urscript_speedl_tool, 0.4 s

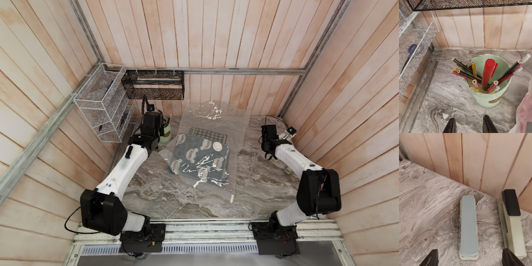R 457 717 503, 73 54 42, 50 0 -86, 59. L -229 605 545, -26 49 83, 97 14 22, 24. Camera 881, 1 78 63, 100 -1 0

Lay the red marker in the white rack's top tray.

speedl(in_tool([0.000, 0.000, 0.000, 0.00, 0.00, 0.00]), a=5) # right
rq_move(89) # right
speedl(in_tool([-0.013, 0.064, 0.039, 0.06, -0.11, -0.03]), a=5) # left
rq_move(166) # left
